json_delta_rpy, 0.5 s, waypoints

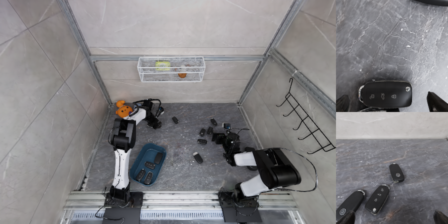R 377 -282 99, 93 -1 -36, -1 -100 1, 91. L 497 162 37, 27 -34 -90, -76 -65 1, 90. Camera -118 71 887, 65 0 -76, 0 -100 0

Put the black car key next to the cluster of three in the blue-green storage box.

{"right": {"position": {"x": 0.0, "y": 0.0, "z": 0.1}}, "left": {"position": {"x": -0.6, "y": 4.7, "z": -22.7}, "rotation": {"roll": 0.4, "pitch": 0.3, "yaw": 0.4}}}
